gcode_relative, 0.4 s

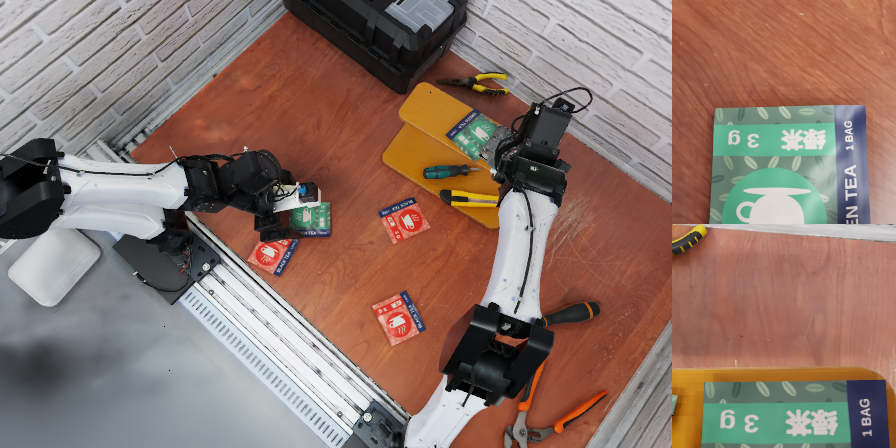R 539 -127 167, 62 7 -78, 12 -99 0, 88. L 204 149 41, 42 -46 -78, -74 -68 1, 88. Camera 32 -116 957, 22 20 -96, 66 -75 0

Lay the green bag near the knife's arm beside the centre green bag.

T1 G91 G1 X-9.7 Y7.9 Z37.9 A1.6 B1.4 C0.6 S88.8
T2 G91 G1 X0.0 Y0.0 Z0.0 A0.0 B0.0 C0.0 S88.6
